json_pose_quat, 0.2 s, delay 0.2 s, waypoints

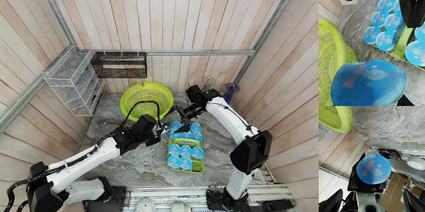R 287 -10 253, -29 80 -52, -63 -57 -52, 90. L 267 58 197, 55 -41 -73, -83 -41 -39, 51. Camera -51 28 799, 63 4 -77, 6 -100 0
{"right": {"position": [0.287, -0.010, 0.253], "rotation": [0.395, -0.839, 0.239, 0.288], "gripper": 0.090}, "left": {"position": [0.267, 0.058, 0.197], "rotation": [0.008, 0.753, -0.544, 0.369], "gripper": 0.051}}

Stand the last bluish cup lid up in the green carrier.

{"right": {"rotation": [0.395, -0.840, 0.237, 0.287]}, "left": {"position": [0.268, 0.057, 0.210], "rotation": [0.013, 0.749, -0.539, 0.386], "gripper": 0.011}}
